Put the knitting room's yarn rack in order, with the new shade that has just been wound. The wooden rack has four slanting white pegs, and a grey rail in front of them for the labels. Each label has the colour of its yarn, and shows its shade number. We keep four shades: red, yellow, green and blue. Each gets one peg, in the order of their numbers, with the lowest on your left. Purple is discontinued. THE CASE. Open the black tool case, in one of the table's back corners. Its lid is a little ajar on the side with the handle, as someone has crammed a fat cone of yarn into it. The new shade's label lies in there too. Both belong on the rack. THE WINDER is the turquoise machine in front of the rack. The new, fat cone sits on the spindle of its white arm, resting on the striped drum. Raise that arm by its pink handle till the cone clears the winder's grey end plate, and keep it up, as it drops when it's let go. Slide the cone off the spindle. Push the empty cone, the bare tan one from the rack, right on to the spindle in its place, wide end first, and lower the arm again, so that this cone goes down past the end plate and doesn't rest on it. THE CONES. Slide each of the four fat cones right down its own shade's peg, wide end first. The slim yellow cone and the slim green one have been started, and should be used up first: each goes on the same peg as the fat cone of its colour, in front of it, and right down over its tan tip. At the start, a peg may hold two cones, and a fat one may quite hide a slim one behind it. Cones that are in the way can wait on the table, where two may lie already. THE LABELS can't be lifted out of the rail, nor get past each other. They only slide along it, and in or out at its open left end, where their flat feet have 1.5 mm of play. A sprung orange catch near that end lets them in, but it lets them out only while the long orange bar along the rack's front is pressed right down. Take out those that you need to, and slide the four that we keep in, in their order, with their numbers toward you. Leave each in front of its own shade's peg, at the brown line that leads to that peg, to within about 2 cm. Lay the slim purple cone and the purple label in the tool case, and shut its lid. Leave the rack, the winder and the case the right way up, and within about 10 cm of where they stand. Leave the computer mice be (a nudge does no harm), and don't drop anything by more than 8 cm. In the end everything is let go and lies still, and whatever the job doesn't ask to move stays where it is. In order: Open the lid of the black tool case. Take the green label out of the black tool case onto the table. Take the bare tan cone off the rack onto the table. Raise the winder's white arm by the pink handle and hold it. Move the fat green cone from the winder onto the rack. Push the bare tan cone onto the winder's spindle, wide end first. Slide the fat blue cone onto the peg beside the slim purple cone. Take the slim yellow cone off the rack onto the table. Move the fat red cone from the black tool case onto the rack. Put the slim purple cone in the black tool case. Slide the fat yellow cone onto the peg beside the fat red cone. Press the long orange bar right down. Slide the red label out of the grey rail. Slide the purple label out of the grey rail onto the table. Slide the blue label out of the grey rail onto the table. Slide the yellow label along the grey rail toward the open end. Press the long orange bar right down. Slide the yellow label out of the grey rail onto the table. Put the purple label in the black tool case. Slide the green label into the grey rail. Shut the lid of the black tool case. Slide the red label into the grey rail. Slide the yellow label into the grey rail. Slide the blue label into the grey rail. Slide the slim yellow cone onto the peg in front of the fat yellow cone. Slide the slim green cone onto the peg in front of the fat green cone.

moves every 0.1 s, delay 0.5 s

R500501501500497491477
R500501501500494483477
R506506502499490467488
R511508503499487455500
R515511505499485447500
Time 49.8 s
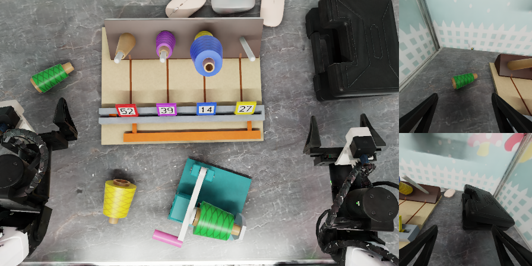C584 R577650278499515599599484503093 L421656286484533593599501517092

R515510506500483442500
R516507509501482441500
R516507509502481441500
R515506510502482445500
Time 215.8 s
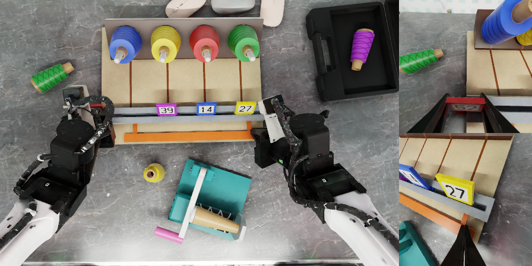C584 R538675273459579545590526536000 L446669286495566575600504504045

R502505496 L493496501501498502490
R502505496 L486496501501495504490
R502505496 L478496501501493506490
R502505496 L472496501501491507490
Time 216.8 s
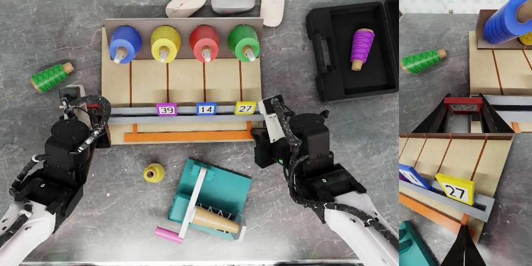C584 R538675273459579545590526536000 L442669286491567574600506507045

R502505496 L494504499499498503490
R502505496 L494504499499498503490
R502505496 L494504499499498502490
R502505496 L495504499499498502490
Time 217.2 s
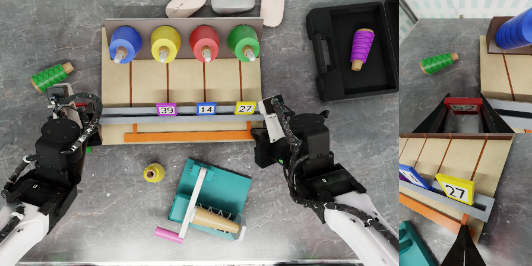C584 R538675273459579545590526536000 L438667287485564575599509512045

R502505496 L496504499
R502505496 L498505499
R502505496 L499505498
R502505496 L500505498
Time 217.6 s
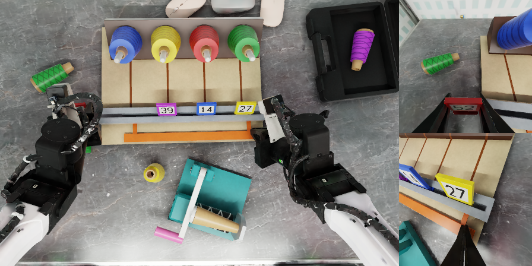C584 R538675273459579545590526536000 L438667287484564575599510512045

R502505496 L500505499
R502505496 L500504499
R502505496 L501503500
R502505496
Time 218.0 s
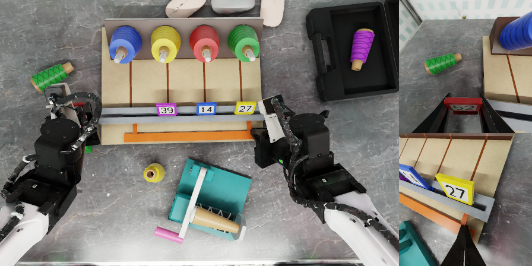C584 R538675273459579545590526536000 L437667287482564575598511514045

R502505496
R502505496
R502505496
R502505496
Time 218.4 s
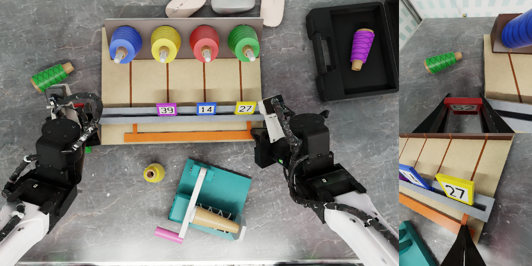C584 R538675273459579545590526536000 L437668286482565574598512514044

R502505496 L497496499499504499490
R502505496 L493493499497508499490
R502505496 L473490501497513497490
R502505496 L457485504499517495490
R502505496 L448487506503516495490
R502505496 L453492507505515496490
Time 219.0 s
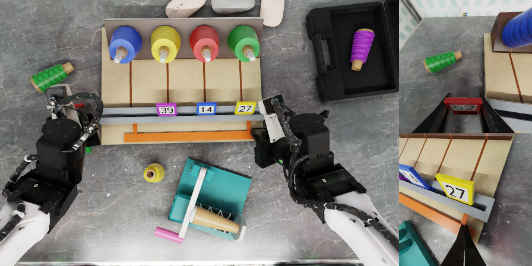C584 R538675273459579545590526536000 L436668286482565574598512513044

R502505496 L476504505505514497490
R502505496 L493511506505511498490
R502505496 L506517503503509498490
R502505496 L507515500501506498490
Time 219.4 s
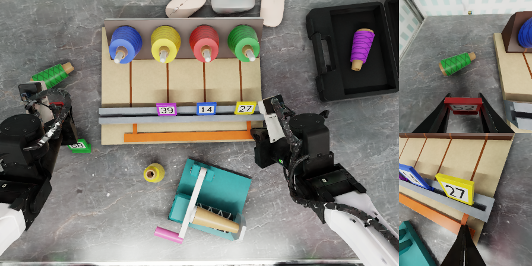C584 R538675273459579545590526536000 L418666287486567573599510510044

R502505496 L506503503503504498490
R502505496 L505495505504503498490
R502505496 L504493505504503498490
R502505496 L504495504503503498490
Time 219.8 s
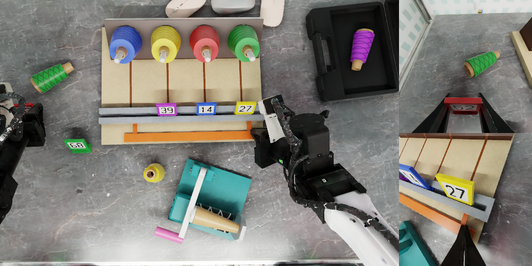C584 R538675273459579545590526536000 L410672286492568573600508504044

R502505496 L504495503503503499490
R502505496 L504496503503502499490
R502505496 L503496503502502499490
R502505496 L502498502
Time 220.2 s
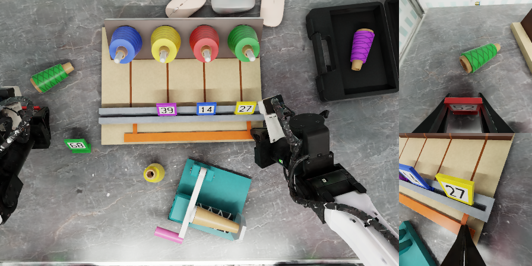C584 R538675273459579545590526536000 L410674286493568573600508502044

R502505496 L501498501
R502505496
R502505496
R502505496
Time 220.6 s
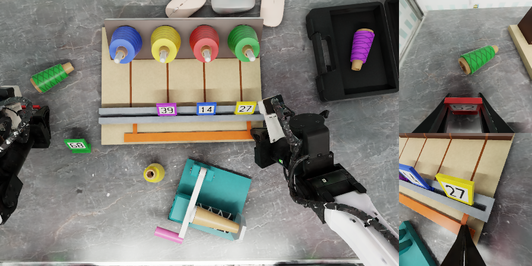C584 R538675273459579545590526536000 L411673287494567574600507501044

R502505496
R502505496 L500500501
R502505496 L500501502501500500490
R502505496 L500503501
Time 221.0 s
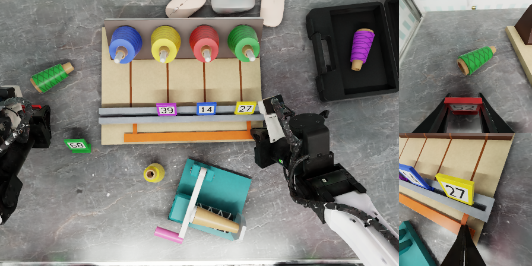C584 R538675273459579545590526536000 L411673287496566575600507500044

R502505496 L500505500
R502505496 L500506499500500500540
R502505496 L500506498499500500540
R502505496 L500505498499500500536
R502505496 L500505497498500500505
R502505496 L500505497
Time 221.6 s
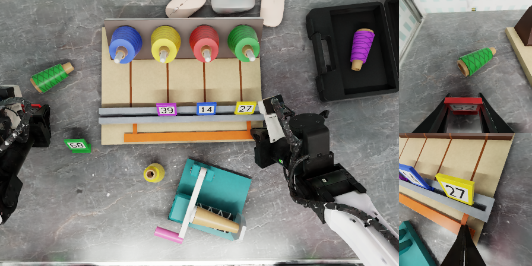C584 R538675273459579545590526536000 L411673288496565576600507500044

R502505496 L500505497
R502505496 L500505497
R502505496 L500505497
R502505496 L500504497
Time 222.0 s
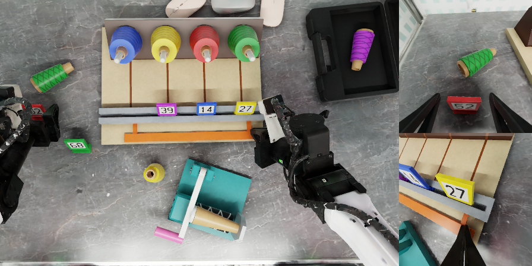C584 R538675273459579545590526536000 L411673288495565576600507500085

R502505496 L501503498
R502505496 L501502493
R502505496 L501502489497500499500
R502505496 L502495480497500499500
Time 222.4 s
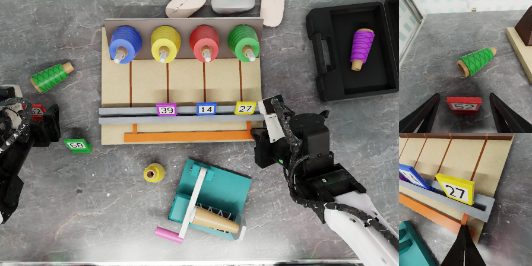C584 R538675273459579545590526536000 L411673288495565576600507500085

R502505496 L502484475498500499500
R502505496 L502470475500501498483
R502505496 L503466477500502497483
R502505496 L514462483499501494490
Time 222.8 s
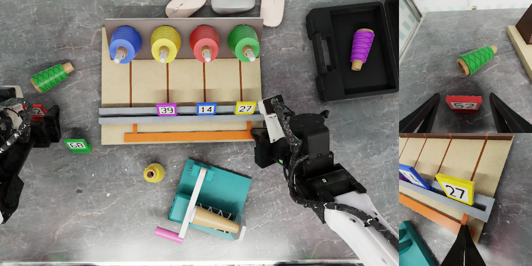C584 R538675273459579545590526536000 L411675287496566575600507500085

R502505496 L526461488496501492500
R502505496 L547462496495498491500
R502505496 L564461503496495492500
R502505496 L575472503497492495500
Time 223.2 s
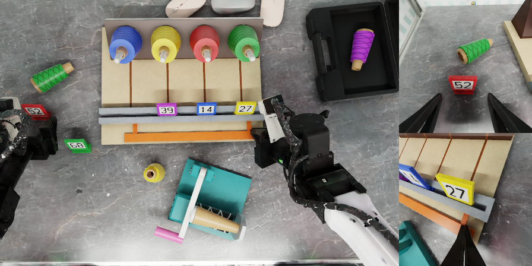C584 R538675273459579545590526536000 L411668279496567574600505500069

R502505496 L575481501498488497500
R502505496 L573490502500485499500
R502505496 L572497504502483501500
R502505496 L572501504505484502500
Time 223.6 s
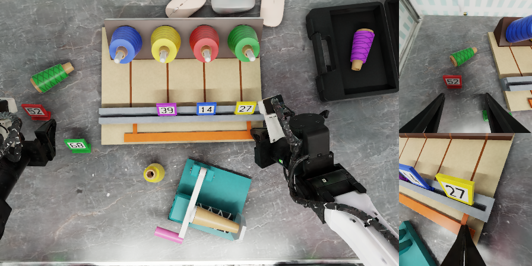C584 R538675273459579545590526536000 L425657278505569572600499495068

R502505496 L572501504508485502500
R502505496 L563501505510487502500
R502505496 L554502505510489501500
R502505496 L535500506509491501500
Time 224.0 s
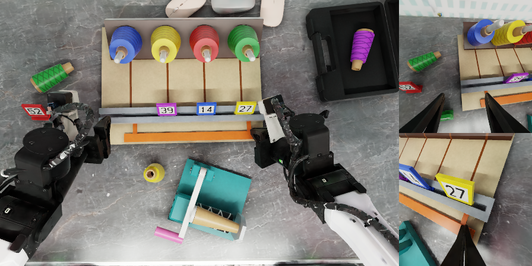C584 R538675273459579545590526536000 L456656278506572569600498494068

R502505496 L524498506508493500500
R502505496 L512492507507494499500
R502505496 L506488508507494498500
R502505496 L504486507506495497500
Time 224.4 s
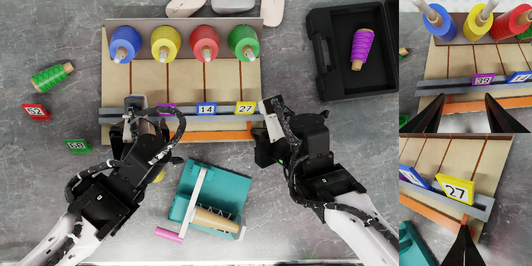C584 R538675273459579545590526536000 L481662278500571571600503497068

R502505496 L504486506506496497500
R502505496 L504487506505496498500
R502505496 L504487505505496498500
R502505496 L504489504504497498500
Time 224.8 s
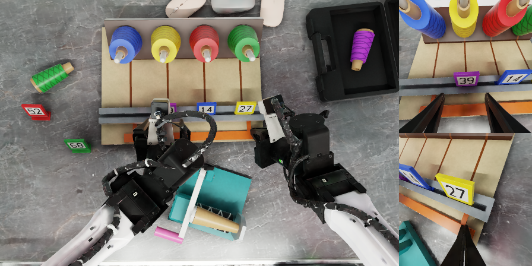C584 R538675273459579545590526536000 L486665278497569572600505499068

R502505496 L502494502
R502505496 L500498501
R502505496
R502505496
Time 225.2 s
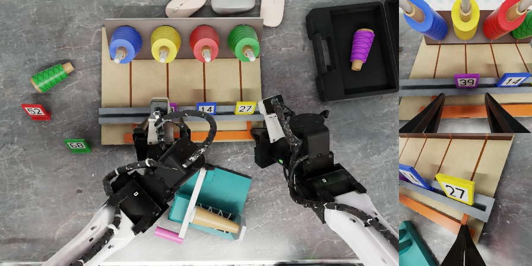C584 R538675273459579545590526536000 L487663279496567574600504502068

R502505496
R502505496
R502505496
R502505496 L501502502
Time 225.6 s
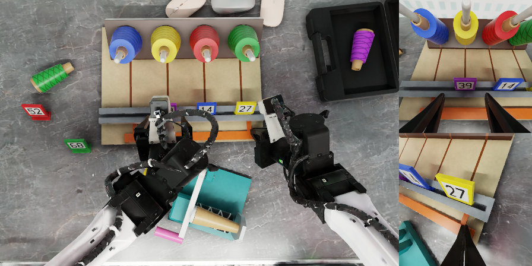C584 R538675273459579545590526536000 L487661280495566575600503504068

R502505496 L502503504500501500500
R502505496 L503508510
R502505496 L503512515501502499500
R502505496 L502515519500502500500
R502505496 L500516521
R502505496 L500512517
R502505496 L501508512499502500500
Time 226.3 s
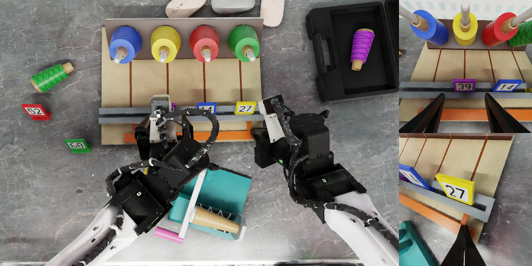C584 R538675273459579545590526536000 L488662280495565575600503504068

R502505496 L502504506
R502505496 L502502504
R502505496 L497502502499503499483
R502505496 L494502502499503499483
